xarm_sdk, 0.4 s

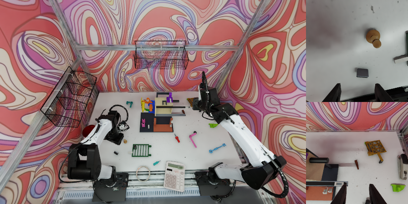R 362 -219 309, 79 -2 -62, -2 -100 1, 31. L 208 296 84, -8 4 -100, -41 -91 0, 47. Camera -123 65 890, 64 -2 -77, -2 -100 1
right.set_servo_cartesian([361.6, -219.3, 308.8, 179.3, -51.8, -0.4])
right.set_gripper_position(289)
left.set_servo_cartesian([207.6, 295.6, 83.6, 180.0, 5.2, -24.1])
left.set_gripper_position(433)

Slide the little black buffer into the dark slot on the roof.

right.set_servo_cartesian([346.1, -265.4, 279.6, 179.9, -40.0, 0.0])
right.set_gripper_position(295)
left.set_servo_cartesian([177.8, 291.9, 57.3, 179.2, 13.8, -30.3])
left.set_gripper_position(448)
